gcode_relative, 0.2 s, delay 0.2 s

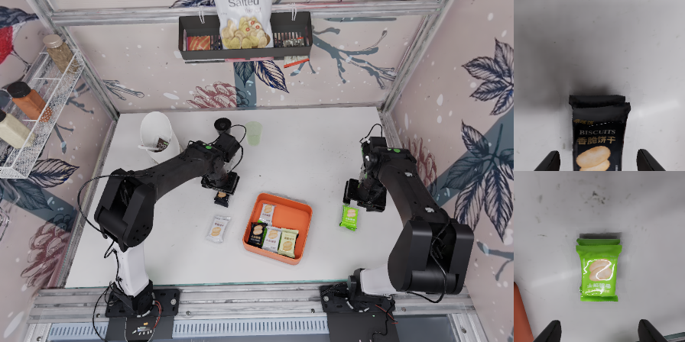R 242 -330 105, -1 0 -100, -31 -95 0, 60. L 344 85 51, 14 -5 -99, -32 -95 0, 60. Camera -91 -34 866, 52 1 -85, -2 -100 -2

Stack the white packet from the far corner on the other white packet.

T1 G91 G1 X0.0 Y0.0 Z0.0 A0.0 B0.0 C0.0 S60.0
T2 G91 G1 X-12.8 Y-15.5 Z30.5 A2.4 B-0.8 C-0.1 S59.6
